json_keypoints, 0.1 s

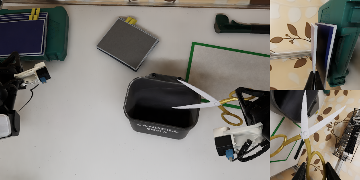R 254 -221 299, 77 38 -51, 39 36 85, 35. L 461 381 109, 98 5 -19, -19 -2 -98, 3. Camera 14 -22 908, 39 4 -92, 2 -100 -4
{"right": {"points": [161.0, -266.2, 360.4, 243.0, -230.7, 275.7, 264.3, -210.8, 322.6]}, "left": {"points": [343.6, 375.1, 132.3, 459.1, 381.0, 98.3, 463.4, 381.4, 120.5]}}

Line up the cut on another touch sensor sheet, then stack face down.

{"right": {"points": [161.1, -266.2, 360.6, 249.8, -224.4, 290.7, 257.5, -217.2, 307.7]}, "left": {"points": [335.6, 364.7, 178.6, 450.1, 359.8, 141.8, 454.6, 359.9, 161.3]}}
